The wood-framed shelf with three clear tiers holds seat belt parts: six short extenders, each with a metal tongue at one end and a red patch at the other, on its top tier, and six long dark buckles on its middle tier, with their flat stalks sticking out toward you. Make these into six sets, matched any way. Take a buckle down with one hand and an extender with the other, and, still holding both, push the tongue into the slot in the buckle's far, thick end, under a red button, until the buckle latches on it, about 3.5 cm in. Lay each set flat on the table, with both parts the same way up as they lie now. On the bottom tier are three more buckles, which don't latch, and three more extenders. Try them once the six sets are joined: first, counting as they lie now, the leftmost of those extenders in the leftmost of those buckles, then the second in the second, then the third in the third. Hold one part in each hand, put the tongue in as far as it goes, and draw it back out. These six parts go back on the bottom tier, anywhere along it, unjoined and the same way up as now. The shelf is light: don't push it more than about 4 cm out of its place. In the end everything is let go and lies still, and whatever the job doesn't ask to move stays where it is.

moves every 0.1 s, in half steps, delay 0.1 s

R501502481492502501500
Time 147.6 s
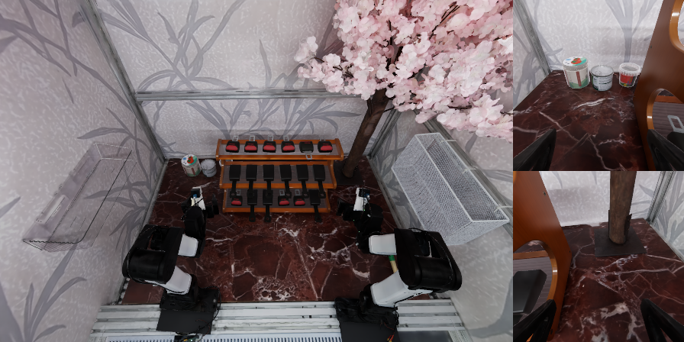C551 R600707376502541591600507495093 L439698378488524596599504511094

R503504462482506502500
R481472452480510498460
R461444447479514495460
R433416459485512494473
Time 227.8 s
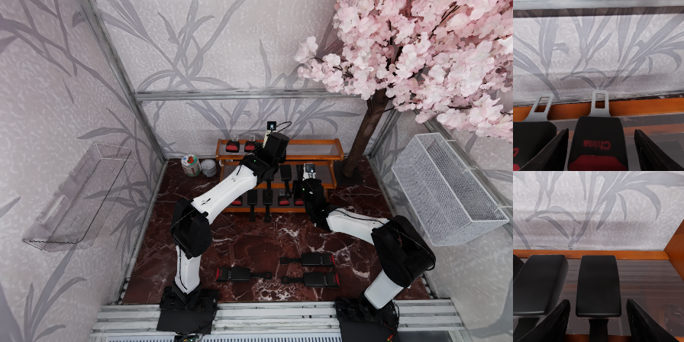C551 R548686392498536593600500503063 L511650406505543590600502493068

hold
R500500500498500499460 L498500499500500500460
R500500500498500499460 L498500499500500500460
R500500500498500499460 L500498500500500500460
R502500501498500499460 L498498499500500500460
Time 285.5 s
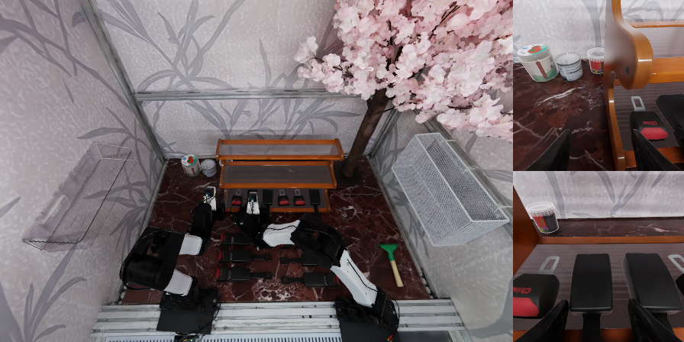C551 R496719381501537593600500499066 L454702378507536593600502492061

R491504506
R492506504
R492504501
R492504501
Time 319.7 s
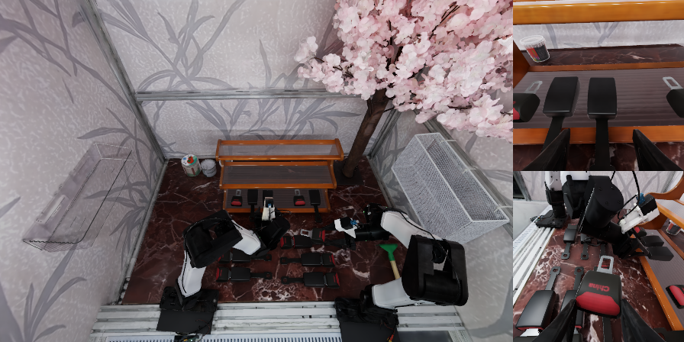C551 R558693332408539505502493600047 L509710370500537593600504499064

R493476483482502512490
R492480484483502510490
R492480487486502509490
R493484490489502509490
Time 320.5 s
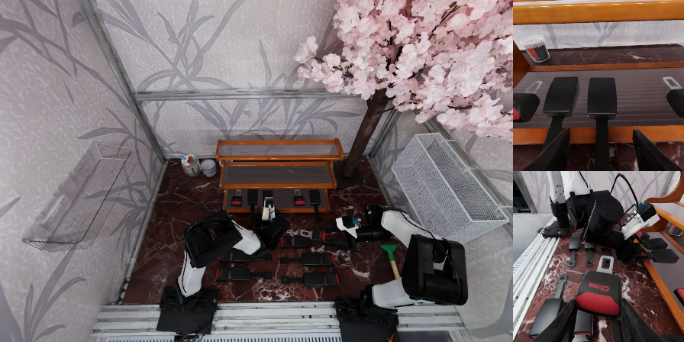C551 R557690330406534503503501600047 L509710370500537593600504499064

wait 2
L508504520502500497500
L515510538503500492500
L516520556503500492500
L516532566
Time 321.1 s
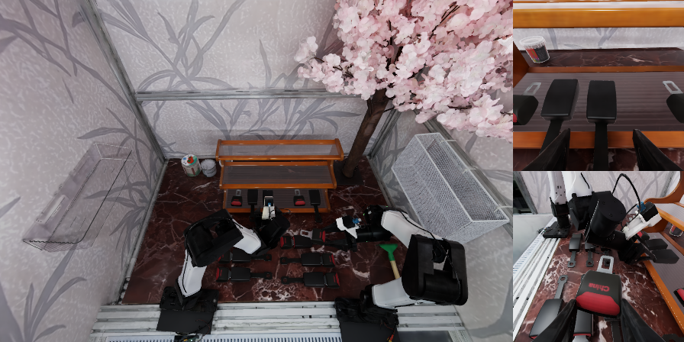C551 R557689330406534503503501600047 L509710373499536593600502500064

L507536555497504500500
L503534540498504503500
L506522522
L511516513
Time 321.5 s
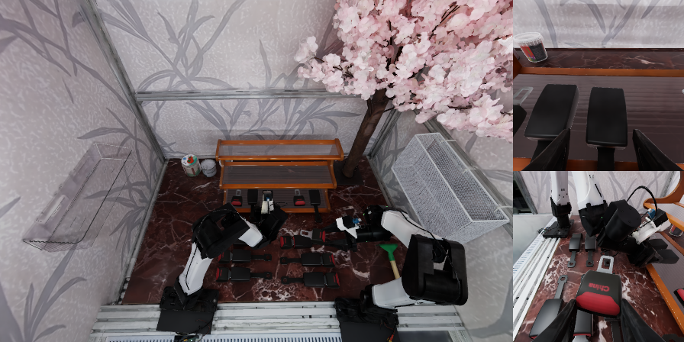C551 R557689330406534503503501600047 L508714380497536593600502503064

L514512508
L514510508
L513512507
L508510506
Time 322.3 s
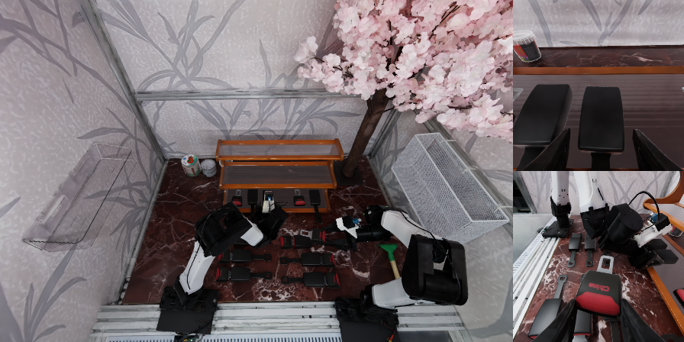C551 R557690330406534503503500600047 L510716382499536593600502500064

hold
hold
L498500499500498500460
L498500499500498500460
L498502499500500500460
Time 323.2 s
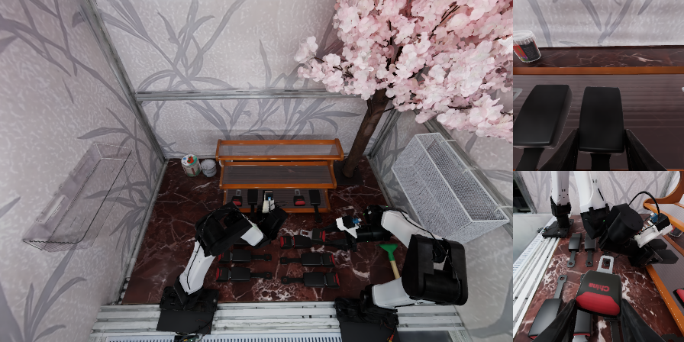C551 R557690330406535503503500600047 L510716382499536593600502500046

R442508532507508500490 L489450457494498508490
R427492536509510504490 L492424430495500506490
R433488518504506505490 L509406413502526497490
R446490500496502505490 L525402407508550489490
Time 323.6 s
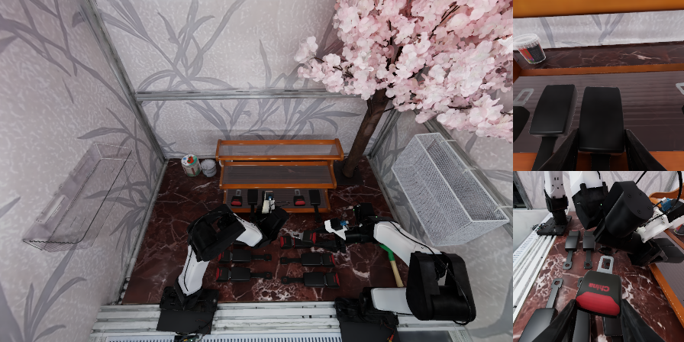C551 R548694330407536503503499600047 L510710376500539592600505498046

R469490505 L516428410507576490490
R486490509 L518440414507594493490
R497490515506504499490 L513454411506602495490
R498490513510504500490 L511460407504606495490
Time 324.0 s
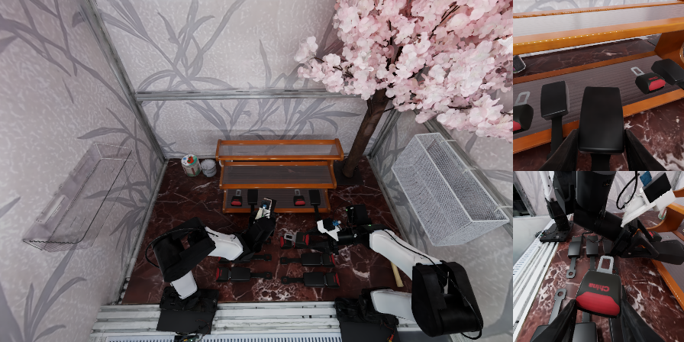C551 R543694329406535501503505600047 L508703362531541586594503465046

R497490510510502500490 L508466397502608494490
R499490509510502500490 L505470387499612494490
R498490506508500499490 L501470380499612494490
R498494503 L498474373497614493490
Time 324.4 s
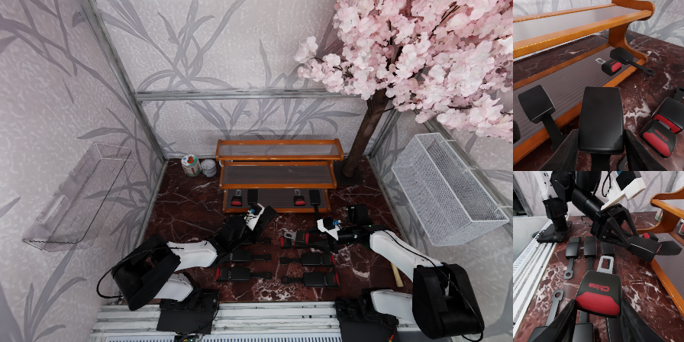C551 R543693330406535503504503600047 L504699351565541563570500428046

R498498503 L493474369497612490490
L485476368495610489490
L483468377498604486490
L485450391501596481490
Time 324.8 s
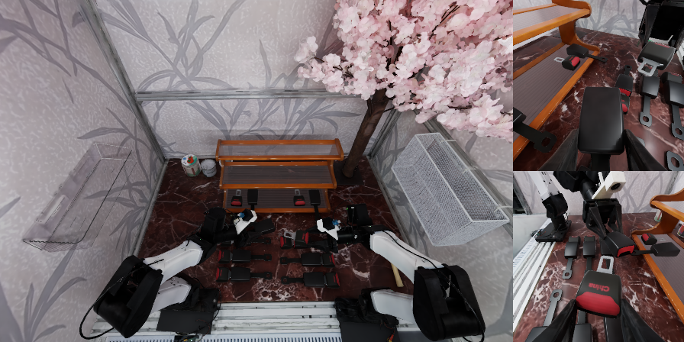C551 R542693330407535503504502600047 L499697339587542528532495405046

L506448423509576484490
L525462449510556490490
L536478464507534493490
L540482472505520494490
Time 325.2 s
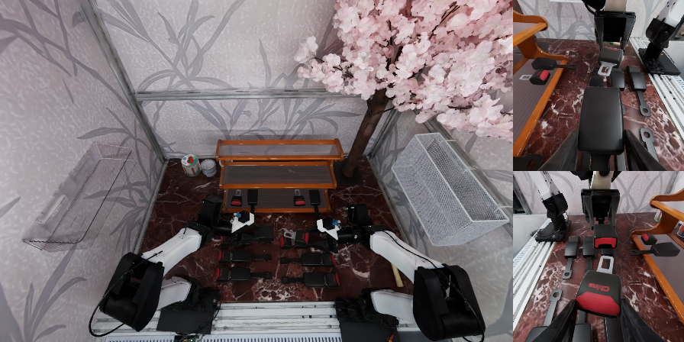C551 R542693330407535503504502600047 L500691333592538501502498400046

L530482479503512492490
L517480490503508492490
L508484496502504494490
L506484495504504495490
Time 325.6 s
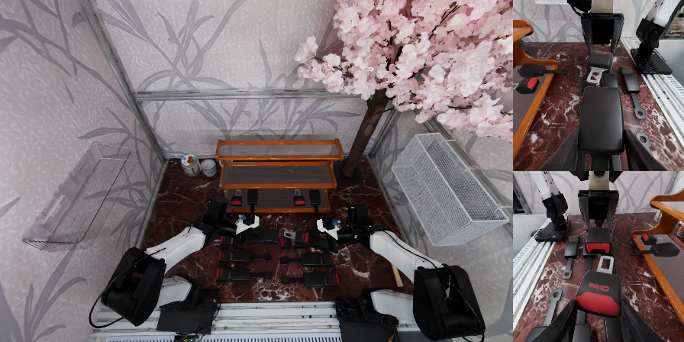C551 R542693330407535503504501600047 L503691330593538496496499400046

L506484495504504495490
L506484495504504495490
L506484495504504495490
L505486494504504495490
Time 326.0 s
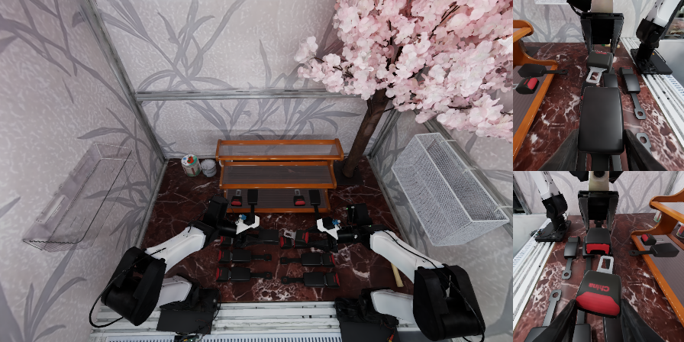C551 R542693330407535504504501600047 L503691330593538496496499400046

L504486495
L502488497
L501492496
L501494496
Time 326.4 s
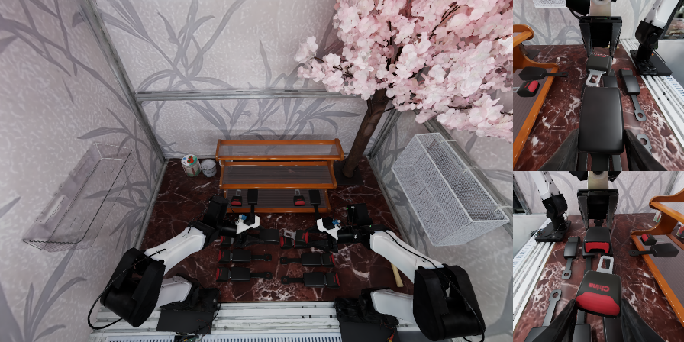C551 R542693330407535504504501600047 L504690330593537496496501400046

L500496497
L501498498
hold
hold
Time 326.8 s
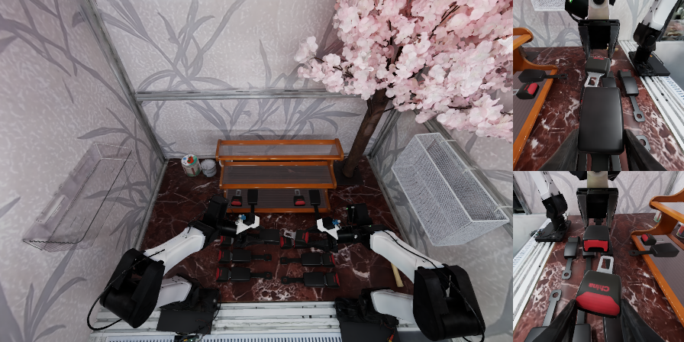C551 R542693330407535504504501600047 L504689329593536495495501400046

hold
R500496480498486506490
R500494463496472509490
R499496474497470510490
R499496487500472510490
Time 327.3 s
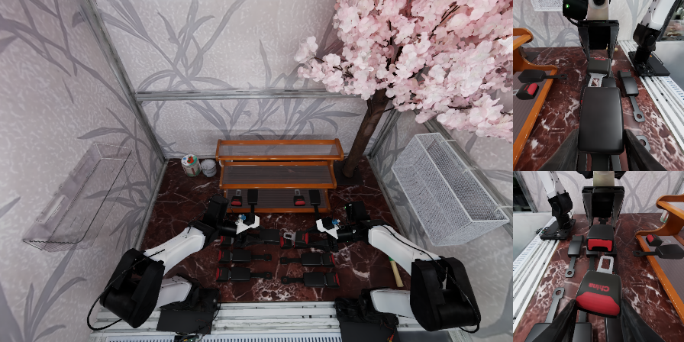C551 R542693329407536497497501600047 L504689329593536495495501400046

R500494490501482508490
R499490487501490508490
R501488481499496509490
R501490486496500509490
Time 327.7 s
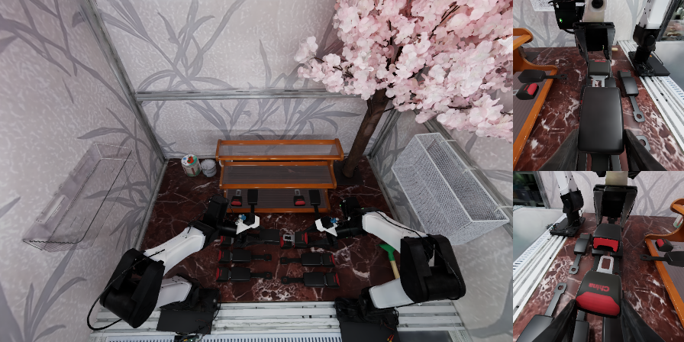C551 R542694330407536488487499599047 L504689329593536495495501400046

R501490488494500508490
R500490490494500508490
R500492490494500508490
R500494493494502505490
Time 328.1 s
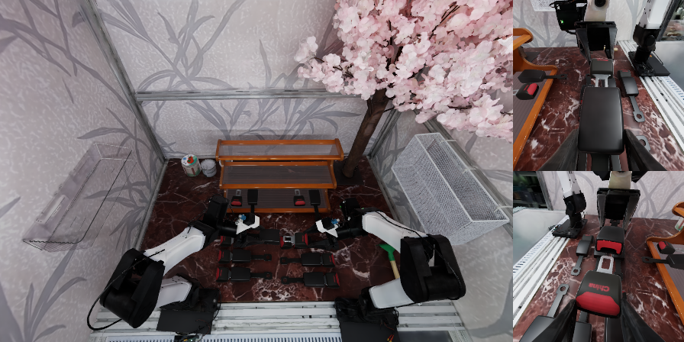C551 R541693328407534487486499599047 L504689329593536495495501400046

R501498496
hold
R501502498
R501502498
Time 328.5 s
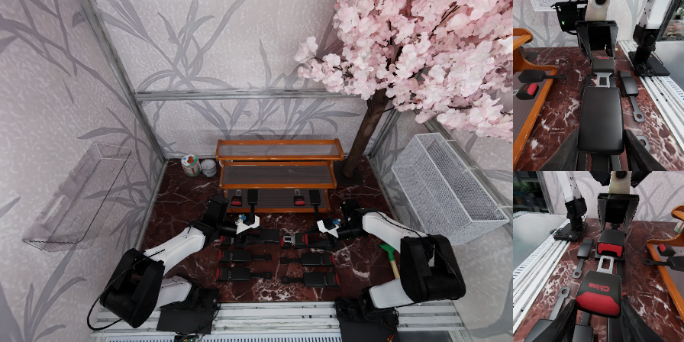C551 R541692328406532487486500599047 L504689329593536495495501400046

hold
hold
hold
hold
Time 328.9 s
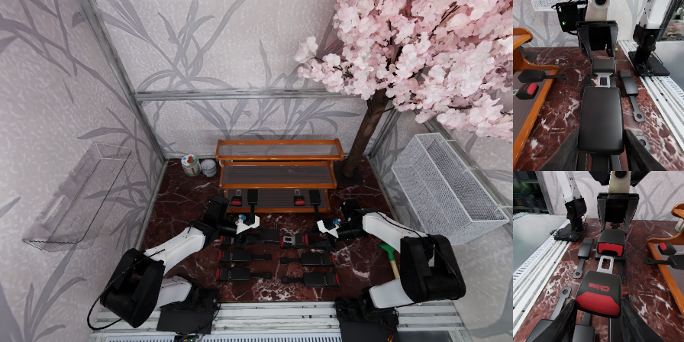C551 R541692328406532487487501599047 L504689329593536495495501400046

hold
R495504506504500498490
R491506513506500495490
R485504514505498496490
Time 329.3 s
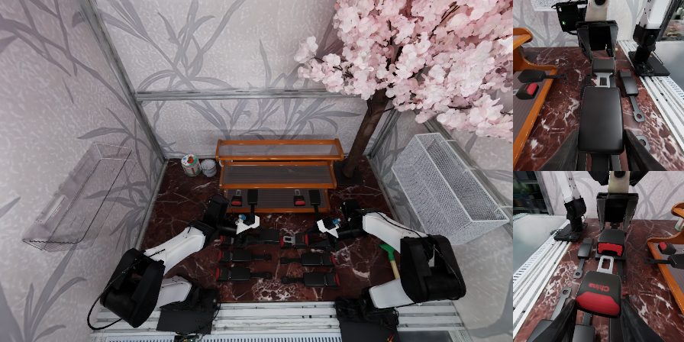C551 R541692328406532487487502599047 L504689329593536495495501400046

R483502513505498496490
R483504510505496496490
R484504508505496496490
R487506508506496495490
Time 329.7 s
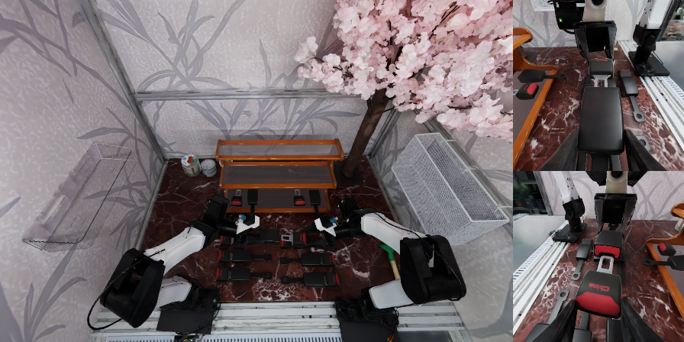C551 R539692329406532487487502599047 L504689329593536495495501400046

R487510508506498492490
R487510511506498492490
R487512511506498492490
R486508512507498493490
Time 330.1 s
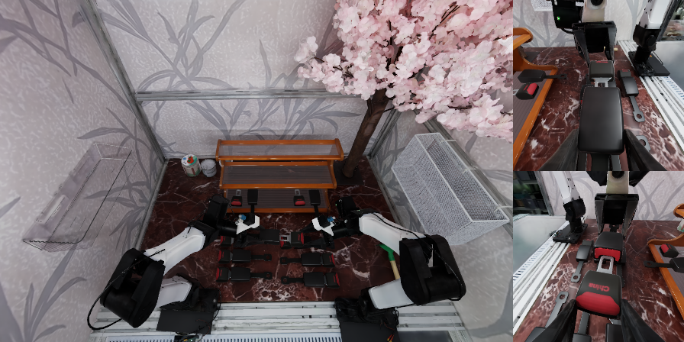C551 R538692329406532486486502599047 L504689329593536495495501400046

R482504514508498496490
R478500516510502497490 L503502500
R476498520508506499490 L504502501
R480500508507508497490 L508502499
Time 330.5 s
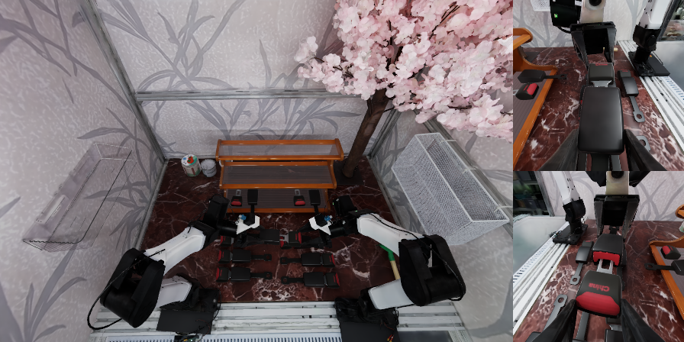C551 R535692329406531485485503599047 L504689329593535495494501400046

R484502501505506496490 L510502500
R485500504507504497490 L513498499
R483498510510502500490 L513498499501500498490
R482496512512500501490 L510496500
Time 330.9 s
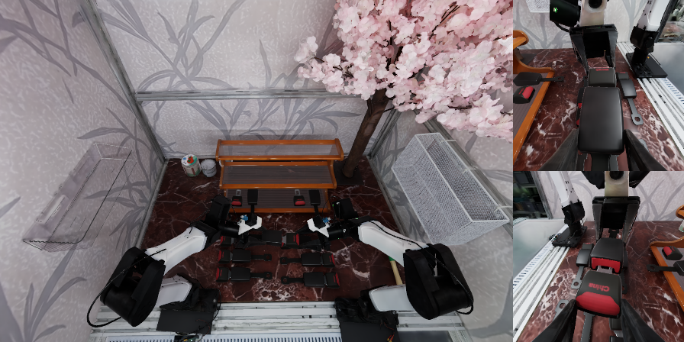C551 R533692328406531487488505599047 L506689328593535493493500400046

R482492512516496502490 L511492498505504496490
R485492511516496502490 L508492499505502496490
R487492511516496502490 L506492499505502496490
R487492511516496502490 L506492499505502496490
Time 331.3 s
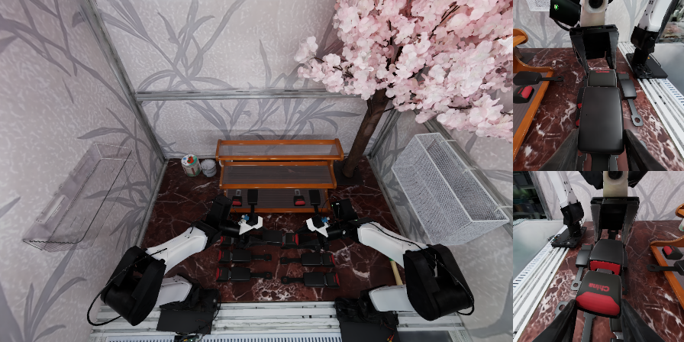C551 R533692328406531487488505599047 L507689328593535494493499400046

R487492511516496502490 L506490499505504496490
R487492511516496502490 L506492499505504496490
R487492511516496502490 L506492499505504496490
R487492511516496502490 L506490499505502496490
R487490511516496502490 L506490499505502496490
R487490511516496502490 L506490499506504495490
R487490511516496502490 L507490497506504495490
R487490511516496502490 L507490497506504495490
R487490511516496502490 L507490497506504495490
R487490511516496502490 L507490497506504495490
R500494500512494501490 L493494493502506497490
R513498489507494500490 L479498488501508498490
R529498487506494499490 L464500489498506499490
R544500487501496498490 L450504491
R550506502502504497490 L441506509498492503490
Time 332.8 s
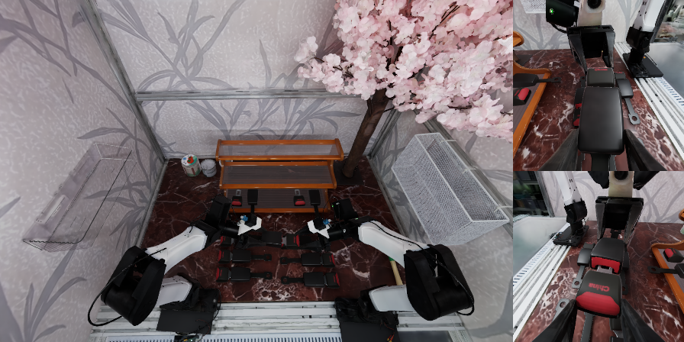C551 R535692327406531486486502599047 L505689328593534491491500400046

R546508511502508497490 L444504516499486504490
R529502538508522499490 L456494540503464500490
R515496565512536501490 L467484563507442497490
R503492571513548502490 L470488572505418494490
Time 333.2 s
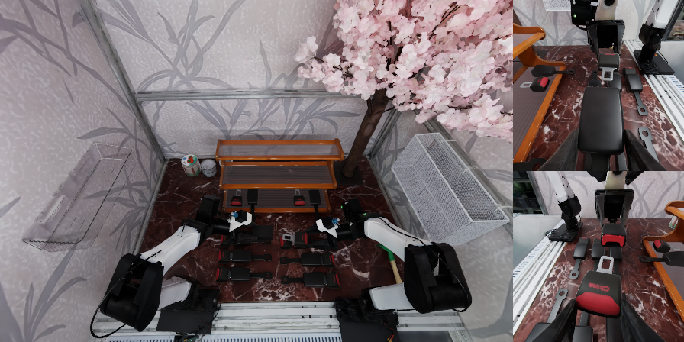C551 R541693330406532493493501600047 L497688333594535503502503400046

R498484575512556501490 L469494584500400490490
R497480589510568503490 L465502586495390489490
R497474599511580505490 L459504587497388488490
R503478608509596509490 L451500588499384487490
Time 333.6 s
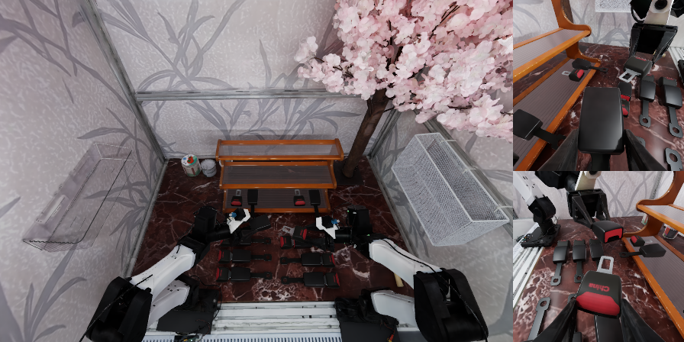C551 R541694334407532516517500599047 L496689341586534539541503409046

R510474616509610511490 L442500587503382490490
R518472619513616512490 L439496581505384489490
R525470619516620512490 L434496578507384487490
R528470614516620512490 L431504571507384490490
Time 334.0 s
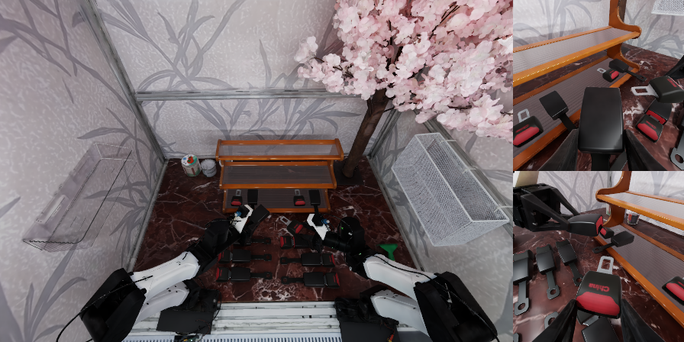C551 R538698342420535548552503585047 L495691348562534571575501434046

R533474608516620512490 L434500564509386491490
R536476600516618509490 L441488561512390494490
R536470597520618507490 L445484556515394496490
R528460594524614508490 L462486546512420497490
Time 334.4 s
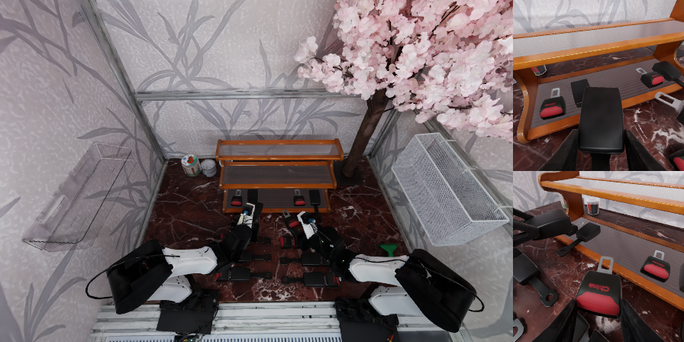C551 R536705349448541575583501556047 L494695356525535590596503473046

R522464585525610506490 L477498532506446499490
R510464569521582508490 L471502516503466502490
R497468552517556510490 L468502507501476506490
R510470534514538508490 L466504500501482508490
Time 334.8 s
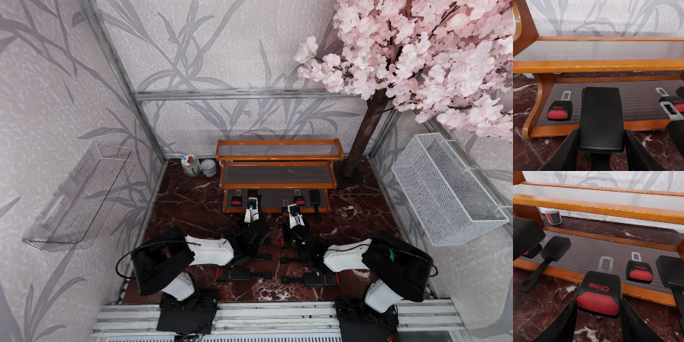C551 R531704358479537590597498523047 L495694361506532594600499494046

R515474523514528505490 L467504501501484508490
R520478517512524504490 L470502501503486510490
R518478516512520504490 L472500502503486510490
R515478516512520504490 L474500501501488508490
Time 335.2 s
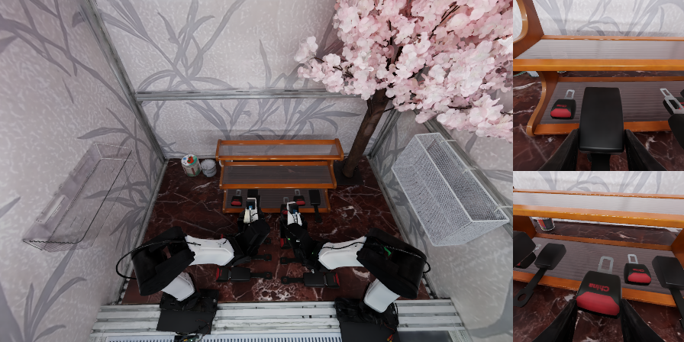C551 R531703360484536592599499517047 L494694361503532595600499497046

R515478516512518504490 L482502502501492506490
R514478515512516504490 L487500501
R512478511510512503490 L494498501
R509480509508510503490
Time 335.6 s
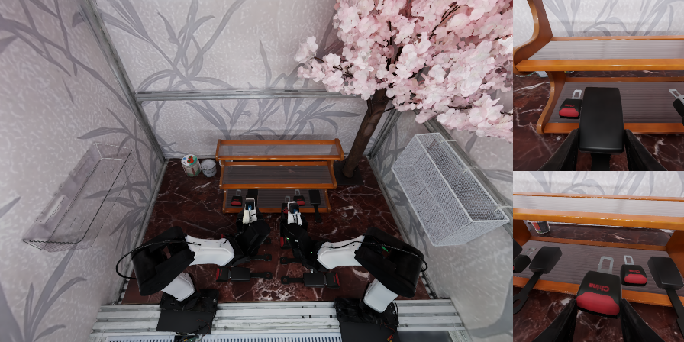C551 R532703361488534593599499513047 L492694361499532595600503501046

R505488506506506502490
R503494502
hold
R501504498
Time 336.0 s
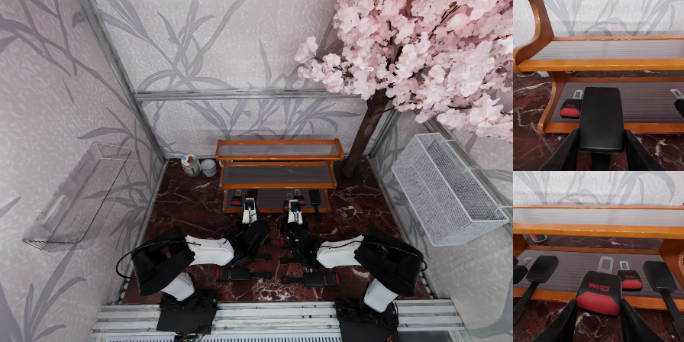C551 R533700362492530595600501509047 L491694361498532595600503501046

R500506497
R500506497
R500506497
R500506497
R500506497
R500506497
R500504497
R501504498
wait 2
R492508514499496502490
R483510530498492503490
R479528566498492503490
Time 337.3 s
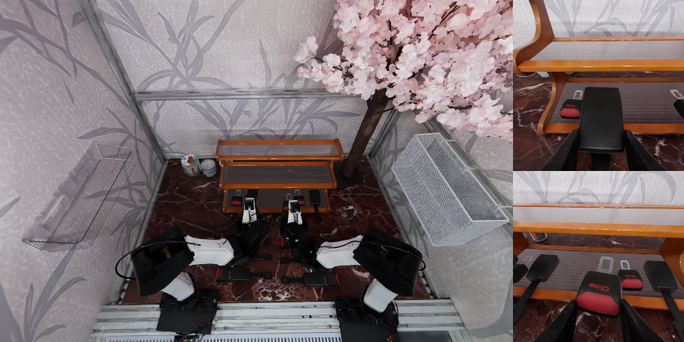C551 R532702362491531594599500510047 L491694361498532595600503501046

R477534600498492506490
R480536609498496506490
R484534597495496506490
R485522565501498508490
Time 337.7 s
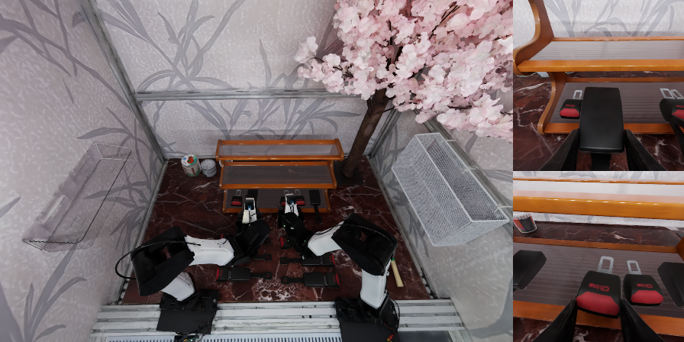C551 R532712375491537593599498510047 L491694361498532595600503501046

R488516543506500509490
R492518524504500505490
R497518518503502502490
R494500515
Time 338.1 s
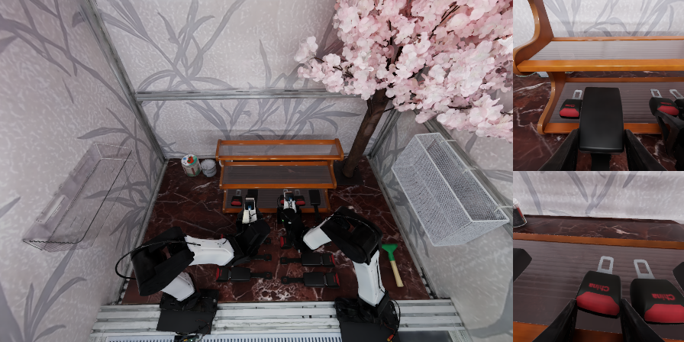C551 R532718381491538592600499510047 L491694361499532595600503501046

R493496513
R497496510
R500496510
R500496510
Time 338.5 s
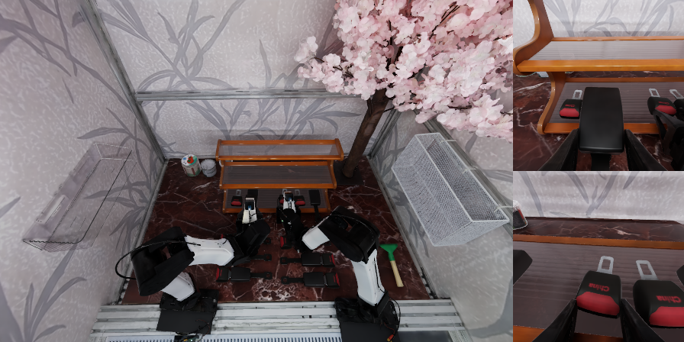C551 R531718381491537593600500510047 L491694361499532595600503501046

R500496510
R499496509
R498496506
R499496504
R500496503
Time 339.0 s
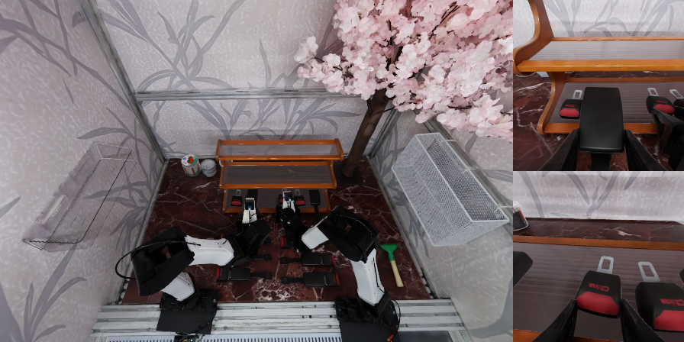C551 R530718382491536593600500510047 L491694361499532595600503501046

R502496501
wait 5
R500498500500500500519
R500498500500500500519
R500498500500500500517
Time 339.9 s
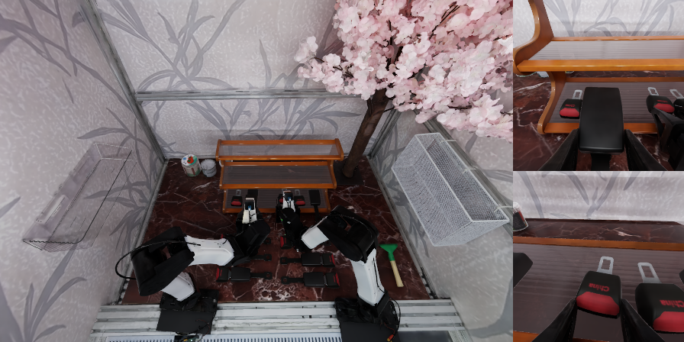C551 R530718382491536593600500510056 L491694361499532595600503501046

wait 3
R506492482
R510484465498502499500
R528472448500500500500 L512508501496498502490
R543460440500496503500 L525516503492498504490
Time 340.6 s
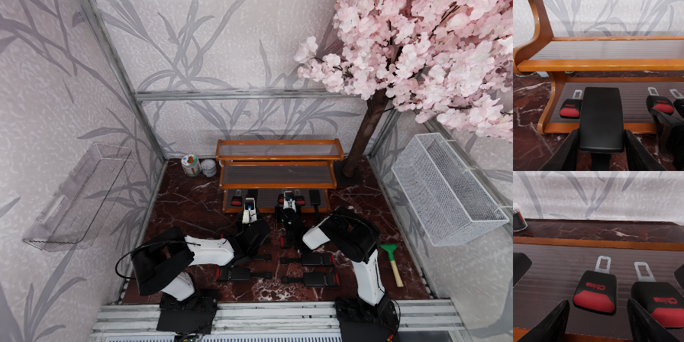C551 R532717381492536593600500509064 L491694361499532595600502501046

R576466449500492503500 L565520515490498503490
R605470465502490504500 L604524523488498503490
R628480479500490503500 L607524543494502498490
R636488482499488502500 L589524557499504494490
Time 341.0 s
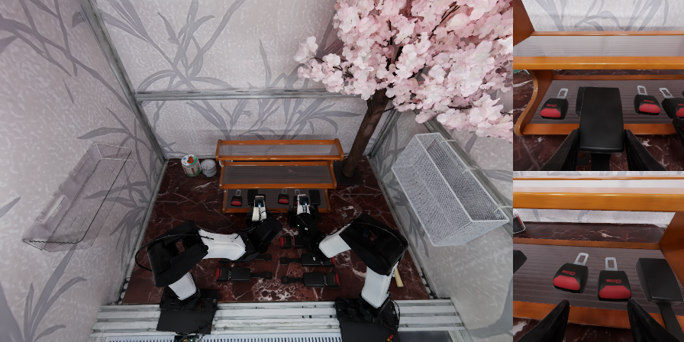C551 R547711373492536593600501509064 L503696364500536593600501499046

R628490479497486500500 L546538570
R622494477497484500500 L526544580504502498490
R604496479497486500500 L513546581
R588500480496486499500 L512544575
